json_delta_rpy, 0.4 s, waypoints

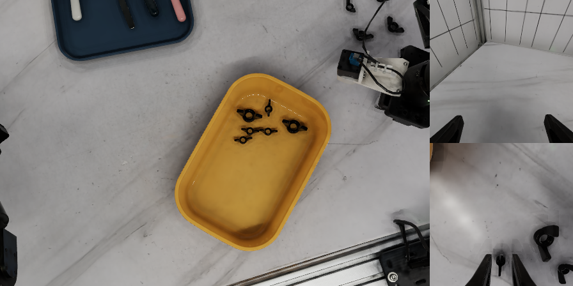R 258 -289 22, 12 17 -98, 82 -57 0, 25. L 395 349 99, 89 33 -32, 35 -94 3, 91. Camera 156 8 772, 14 -3 -99, -29 -96 -1

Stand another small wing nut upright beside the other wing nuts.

{"right": {"position": {"x": 0.5, "y": 22.6, "z": 51.2}, "rotation": {"roll": -1.7, "pitch": -0.1, "yaw": 4.9}, "grip": 0.28}, "left": {"rotation": {"roll": 0.0, "pitch": -0.1, "yaw": 0.0}}}
